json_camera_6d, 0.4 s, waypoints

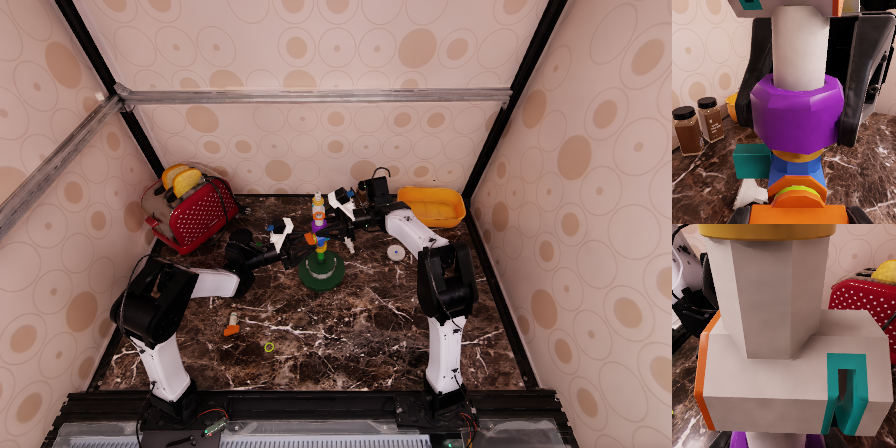R -44 6 837, -98 19 2, -13 -75 64, 41. L -78 48 864, 91 -30 27, 40 69 -60, 46. Camera 878, 1 -64 -77
{"right": {"position": [-0.044, 0.006, 0.837], "rotation": [-0.136, -0.629, -0.765, -0.132, -0.754, 0.643], "gripper": 0.041}, "left": {"position": [-0.078, 0.048, 0.864], "rotation": [0.011, -0.657, -0.754, 0.405, 0.692, -0.597], "gripper": 0.046}}

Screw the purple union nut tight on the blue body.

{"right": {"position": [-0.043, -0.008, 0.839], "rotation": [-0.104, -0.646, -0.756, 0.182, -0.760, 0.624], "gripper": 0.031}, "left": {"position": [-0.082, 0.044, 0.865], "rotation": [-0.002, -0.654, -0.756, 0.686, 0.549, -0.477], "gripper": 0.034}}
